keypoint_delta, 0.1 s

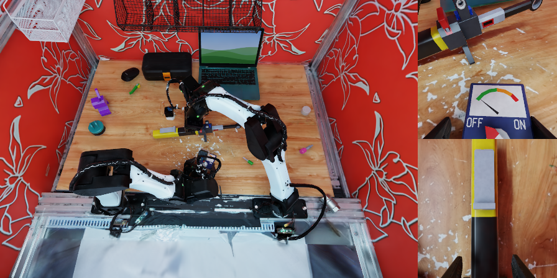R -81 790 469, -38 92 -1, -4 -1 100, 48. L -15 829 318, 27 49 83, 94 4 -33, 78. Camera 869, 1 89 46, 100 -1 0

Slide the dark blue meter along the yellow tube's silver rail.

R497519499502501495502501504 L505506505508499493510505498
